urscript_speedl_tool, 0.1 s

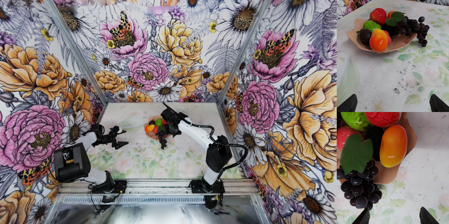R 24 731 436, -8 95 30, 99 5 9, 62. L -299 762 412, 85 41 33, 37 -1 -93, 94. Camera 889, 0 76 65, 100 0 0

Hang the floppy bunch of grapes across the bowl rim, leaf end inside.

speedl(in_tool([-0.144, -0.117, -0.039, 0.05, 0.64, -0.54]), a=5) # right
rq_move(88) # right
speedl(in_tool([0.000, 0.000, 0.000, 0.00, 0.00, 0.00]), a=5) # left
rq_move(2) # left
